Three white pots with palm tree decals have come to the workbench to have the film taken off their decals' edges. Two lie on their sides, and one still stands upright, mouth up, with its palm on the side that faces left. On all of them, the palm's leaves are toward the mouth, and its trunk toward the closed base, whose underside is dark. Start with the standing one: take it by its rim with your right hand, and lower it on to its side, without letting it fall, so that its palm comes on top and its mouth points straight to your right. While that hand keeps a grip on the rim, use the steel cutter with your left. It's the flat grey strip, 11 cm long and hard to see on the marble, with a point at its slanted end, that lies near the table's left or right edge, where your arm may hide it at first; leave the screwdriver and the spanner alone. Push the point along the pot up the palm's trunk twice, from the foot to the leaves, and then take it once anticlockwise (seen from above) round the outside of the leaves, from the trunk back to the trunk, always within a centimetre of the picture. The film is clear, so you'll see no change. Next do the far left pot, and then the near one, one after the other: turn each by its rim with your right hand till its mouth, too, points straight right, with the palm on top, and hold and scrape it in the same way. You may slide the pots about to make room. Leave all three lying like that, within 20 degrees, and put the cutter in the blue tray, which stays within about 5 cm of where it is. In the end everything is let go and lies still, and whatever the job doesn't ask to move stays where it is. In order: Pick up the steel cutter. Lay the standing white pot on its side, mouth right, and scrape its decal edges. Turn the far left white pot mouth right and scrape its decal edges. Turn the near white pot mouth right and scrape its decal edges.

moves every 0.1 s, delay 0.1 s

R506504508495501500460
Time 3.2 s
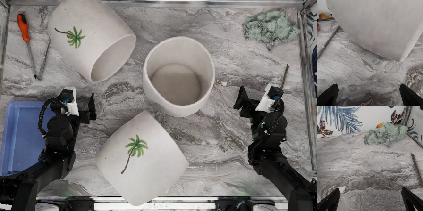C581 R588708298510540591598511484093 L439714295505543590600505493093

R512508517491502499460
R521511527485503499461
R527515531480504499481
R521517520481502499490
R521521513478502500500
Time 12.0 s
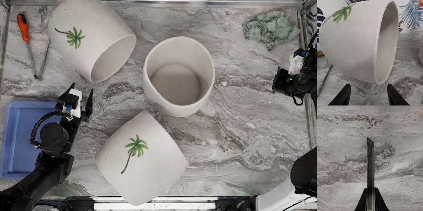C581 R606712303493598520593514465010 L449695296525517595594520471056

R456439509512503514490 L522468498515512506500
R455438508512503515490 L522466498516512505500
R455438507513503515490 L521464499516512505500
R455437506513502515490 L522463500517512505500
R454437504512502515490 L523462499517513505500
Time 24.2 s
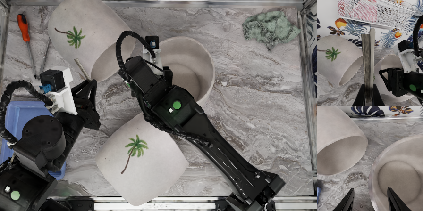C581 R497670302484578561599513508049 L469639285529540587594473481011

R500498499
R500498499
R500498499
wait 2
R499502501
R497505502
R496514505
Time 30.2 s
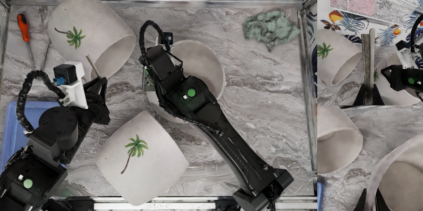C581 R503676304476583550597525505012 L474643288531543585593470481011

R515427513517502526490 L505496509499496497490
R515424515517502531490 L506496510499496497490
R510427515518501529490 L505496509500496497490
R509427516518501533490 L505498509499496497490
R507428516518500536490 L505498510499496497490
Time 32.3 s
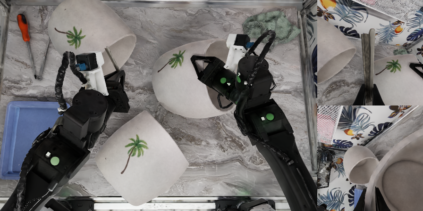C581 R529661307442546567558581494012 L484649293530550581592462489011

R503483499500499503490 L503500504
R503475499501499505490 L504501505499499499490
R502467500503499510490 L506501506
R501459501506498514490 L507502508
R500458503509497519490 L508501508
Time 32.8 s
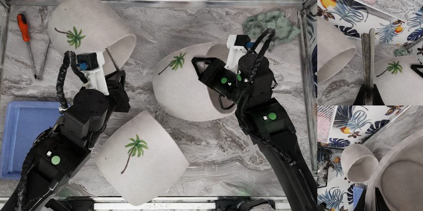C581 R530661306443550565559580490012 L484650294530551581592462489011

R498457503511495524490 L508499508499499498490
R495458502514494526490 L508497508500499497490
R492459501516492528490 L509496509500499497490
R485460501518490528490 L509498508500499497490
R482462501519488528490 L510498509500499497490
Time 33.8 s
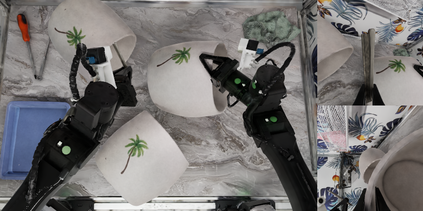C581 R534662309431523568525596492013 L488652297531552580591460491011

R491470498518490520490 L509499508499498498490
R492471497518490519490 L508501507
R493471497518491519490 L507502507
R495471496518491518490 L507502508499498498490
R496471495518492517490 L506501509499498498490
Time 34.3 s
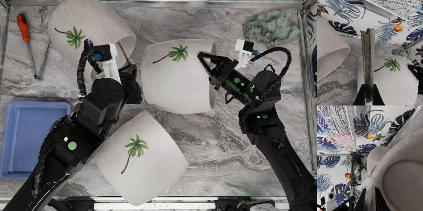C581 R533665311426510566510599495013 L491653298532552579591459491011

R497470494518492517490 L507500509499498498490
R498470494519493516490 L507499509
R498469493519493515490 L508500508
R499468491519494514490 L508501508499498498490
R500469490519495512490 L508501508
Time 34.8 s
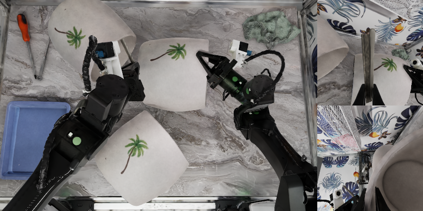C581 R532669313423498564494600497013 L493654300532553579590458492011

R501470490518496510490 L508501508
R501475490518497508490 L507502508
R501481489518497506490 L508501509500498498490
R504486489517498505490 L507500509500498498490
R507492490516498504490 L507499509500498498490
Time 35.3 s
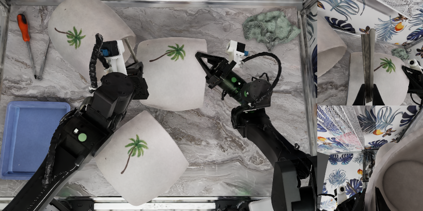C581 R532669313422491561489599500013 L495655301532554578590457493011

R510495492514500503490 L506499508
R511497493512501502490 L506499507
R512499494511502501490 L506499507
R513501495510502500490 L506499507
R513503496509502500490 L505499507500498498490
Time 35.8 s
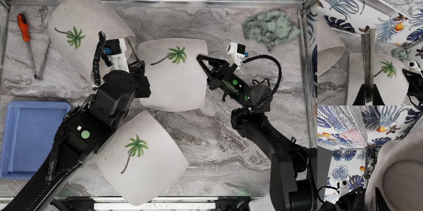C581 R533670311420485558485599505013 L496656302532554578590456494011

R513505497508502500490 L505499507
R514507497508503499490 L504499507
R513507497507503499490 L504498506
R511506498507504499490 L504498506
R509505498506503499490 L504498506
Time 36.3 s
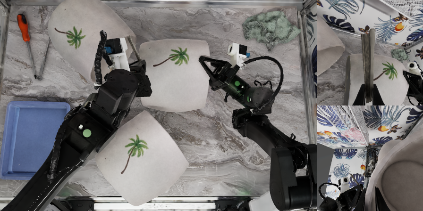C581 R534671311420483557485599507012 L496656303532554578589455494011

R509505498506503499490 L504499506
R509504499506504499490 L502500504
R509505499506504499490 L500500502
R507504499505504499490 L499498501
R506503501504503498490 L500498501
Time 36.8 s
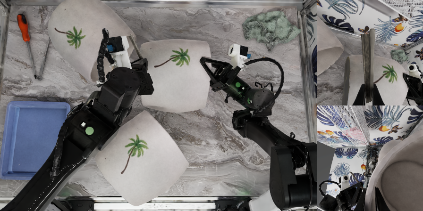C581 R535671310420482557484598509012 L497656304532554578589455495011

R505503502503503498490
R504502503503503498490
R504502503503503498490
R503502503502503498490
R503502503502503498490
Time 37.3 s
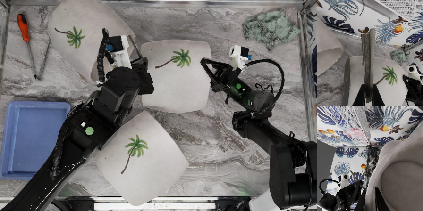C581 R535671309420481557484598510012 L497655304531553578589455495011

R503502503502503498490
R503502503502503498490
R503502503501503498490
R503502504501503498490
R503502504501503498490
R502501502501501499490 L505505505
R500501500500500500490 L510510511
L514513516
L515514517
L510514512
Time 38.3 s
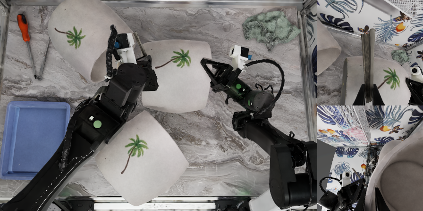C581 R535671309420481557484598511012 L501661308531555577590456496011

L505514508
L501513504
L500517502
L500513501
L501507501
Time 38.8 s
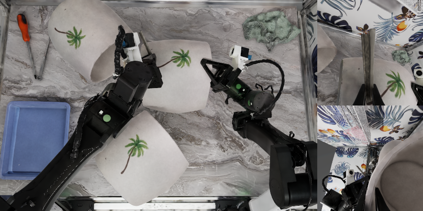C581 R536671309420481557484598511012 L503665310532554578589455495011

L506504501
L510504500
L515502502
L518502503
L517503505
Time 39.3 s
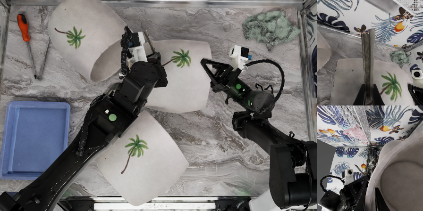C581 R536671309420481557484598511012 L508664311533552579588454494011

L514504506
L511505507498499502490
L511506507498499502490
L512507507497499502490
L513506506497499502490
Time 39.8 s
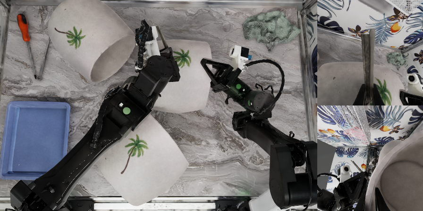C581 R536671309420481557484598511012 L515664315533551579588453494011

L514506505497499502490
L514507503498499502490
L508498502498499503490
L501489501497499503490
L483487494497499503490
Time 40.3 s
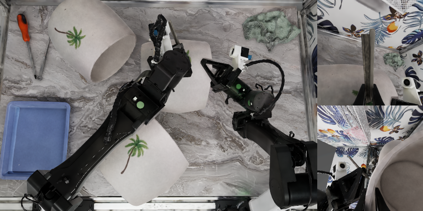C581 R536671309420481557484598511012 L522662317533551579588453493011

L466490486497499503490
L460499480497499504490
L455495478
L455490480
L462494486
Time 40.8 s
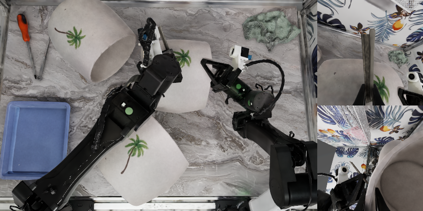C581 R536671309420481557484598511012 L511662311530555578590456497011

L470499493
L483504499502502499490
L490509500
L495508500501503499490
L496508499
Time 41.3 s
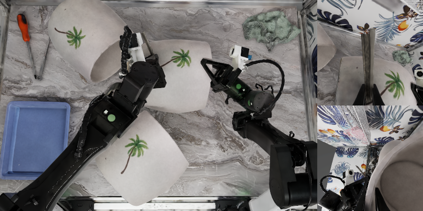C581 R536671309420481557484598511012 L504665310530554578589455497011

L495507498
L496506497
L500506496498502503490
L505505496498502503490
L511504498498502502490
L515503502498501502490
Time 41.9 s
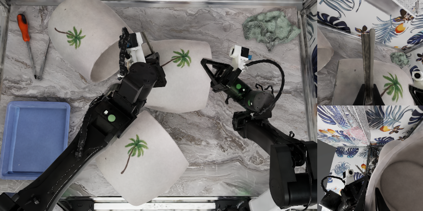C581 R536671309420481557484598511012 L506664311532551580588453495011

L517503504498501502490
L515504505498500502490
L512505506497499503490
L511506507497499503490
L511505507497499502490
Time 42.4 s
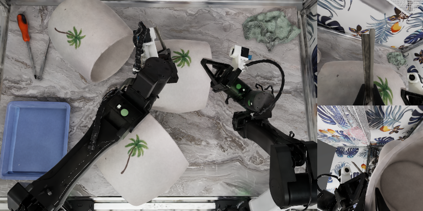C581 R536671309420481557484598511012 L514663314533551579588453494011

L509507504497499502490
L507507503498499502490
L503507500498499503490
L503506500498500503490
L503505501498500502490
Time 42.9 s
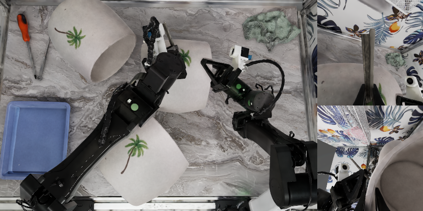C581 R536671309420481557484598511012 L518664316533551579588453494011

L505505501
L506507501498499502490
L504508500497499502490
L501508499497499502490
L498507499498499503490
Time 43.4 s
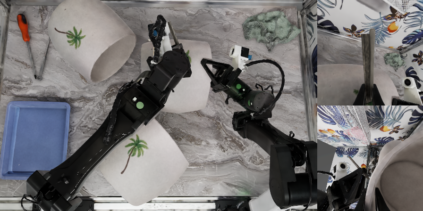C581 R536671309420481557484598511012 L521664317533551579588453494011

L497505499498499502490
L497505499
L497505499
L498505499
L498504500
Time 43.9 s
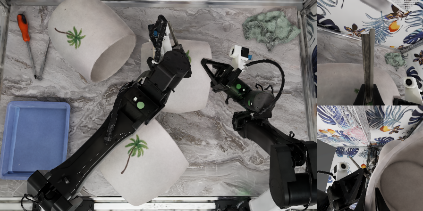C581 R536671309420481557484598511012 L521664317532552579588453495011

L498504500
L499504500
L499504500
L499504500
L499504500
L499503499
L499504499
L499504500
L499504500
L499494501
L500485503
L487486498
L475486492
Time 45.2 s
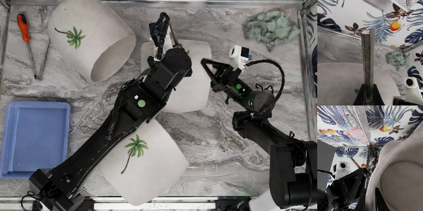C581 R536671309420481557484598511012 L521664317531555578589455496011

L476494491
L481498492
L491502496
L497506497502503500490
L499505493
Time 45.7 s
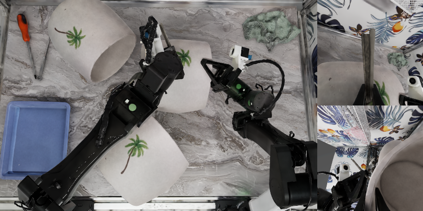C581 R536671309420481557484598511012 L516664315531552579588453496011

L502504489499503501490
L507505484498502502490
L512505481498502502490
L516506480498502502490
L519506481497503501490
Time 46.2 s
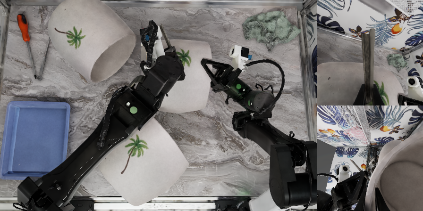C581 R536671309420481557484598511012 L517664314530551581589454497011

L520506487497503501490
L521507493497502501490
L521507498
L519507500
L515506503
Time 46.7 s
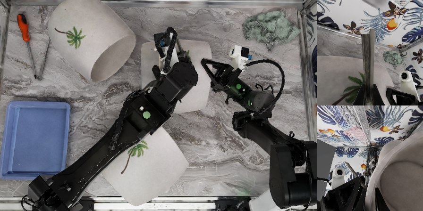C581 R536671309420481557484598511012 L525664312531552580588454495011

L512506507
L507506511
L503506513
L499506515
L496507517
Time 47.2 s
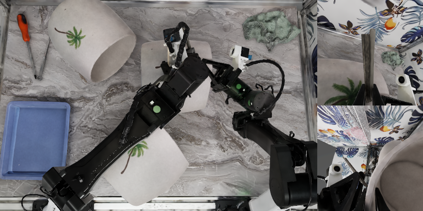C581 R536671309420481557484598511012 L530665315531552580588453496011

L493508520
L493509521
L490508515499502502490
L487506508499503502490
L484505504499503502490
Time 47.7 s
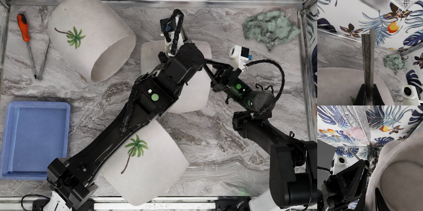C581 R536671309420481557484598511012 L527666322531552580588453497011

L481505503499503502490
L478502496498503503490
L478500491497503503490
L477500488497503503490
L476500487497503503490
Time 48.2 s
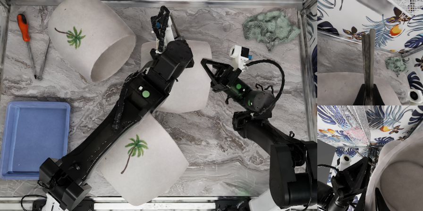C581 R536671309420481557484598511012 L521666324531551581588452496011

L481499484497503503490
L487499481497503503490
L490499479497503503490
L490500477497503503490
L491500477497503503490
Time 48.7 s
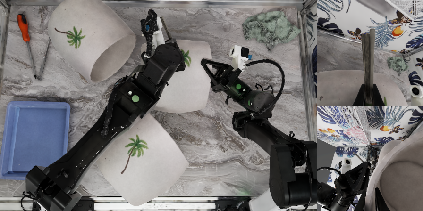C581 R536671309420481556484598512012 L516665321530551581588452497011

L492501477497503503490
L498502477497503503490
L503502476497503502490
L505503480497503502490
L504503483497504502490
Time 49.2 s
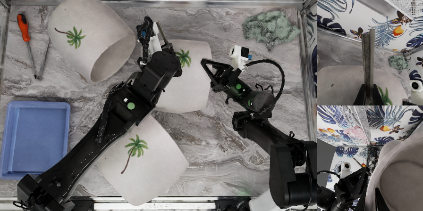C581 R536671309420481556484598512012 L514664317529551581589454497011

L502496485497504501490
L502489486497504501490
L502478486497504501490
L502468486497504501490
L503469490500503499490
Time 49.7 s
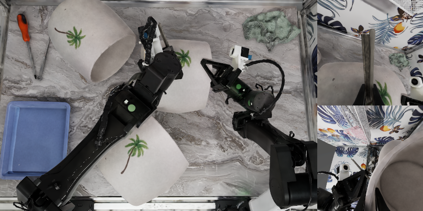C581 R536671309420481556484598512012 L514663315529554579590456498011

L503478494501503498490
L503492495
L503493496
L504490498502502498490
L505489498502502497490
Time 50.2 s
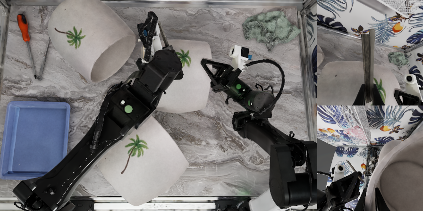C581 R536671309420481556484598512012 L514659313529556578590457498011

L505489499502502497490
L504489499502502497490
L503489500503501498490
L502490500503500498490
L501490501503500498490
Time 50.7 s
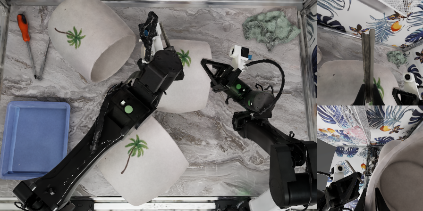C581 R536671309420481556484598512012 L515658313531556577590456496011

L500491501
L499492501
L498494500
L498495500
L498496499
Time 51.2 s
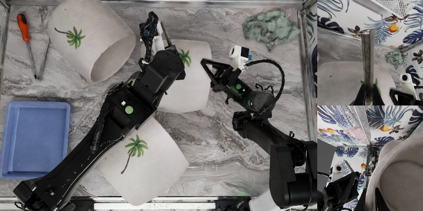C581 R536671309420481556484598512012 L516657313531554578589455495011

L497496499
L497497499
L498498499
hold
L499503500
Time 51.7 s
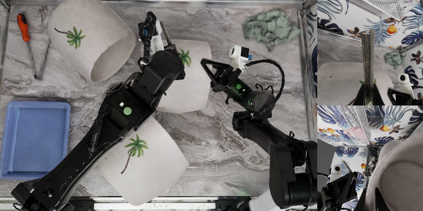C581 R536671309420481556484598512012 L515655313532553579589454495011

L499504501
L499504501
L499504501
L500504500
L500504500
R494493500 L500490500
R487485500 L499476500
R489475504 L490476504
R489465506 L482491508498500503490
R499459512501500501490 L470515509494501506490
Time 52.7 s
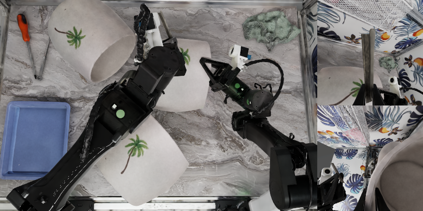C581 R535671311421483559486599509012 L515644313533548581587451493011

R509453517503500501490 L459518512494501507490
R512452514505500502490 L466513508496502505490
R520452518508500503490 L468503504498503503490
R529451522512500503490 L471497501499505501490
R531450523514500503490 L474496501500505501490
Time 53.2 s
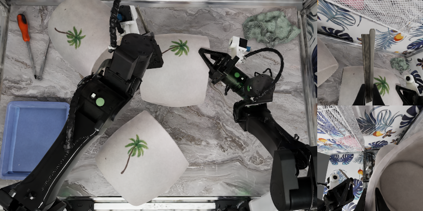C581 R535671318421491560488599499012 L500649318528554580591458497011

R535449526516502503490 L469496503500504501490
R537448528516503503490 L468498503501504501490
R532446523517502502490 L473499502500504500490
R532446524517502502490 L471499501501504500490
R533445524517502502490 L470497501502505500490
